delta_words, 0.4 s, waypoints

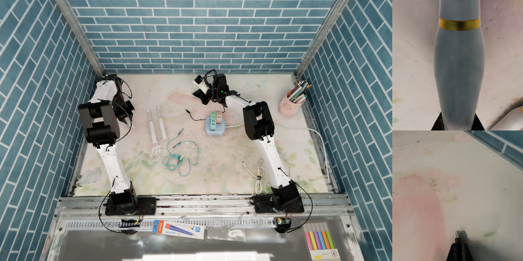R 7 916 745, -77 49 41, 48 1 88, 5. L -323 881 548, 9 99 -9, 84 -2 55, 23. Camera 930, 1 87 49, 100 -1 0

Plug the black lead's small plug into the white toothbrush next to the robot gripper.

R right 12 up 42 near 21 tipaway 1 ccw 2 tipleft 3 close 5 L right 59 up 16 away 34 tipaway 8 ccw 8 tipright 4 close 23
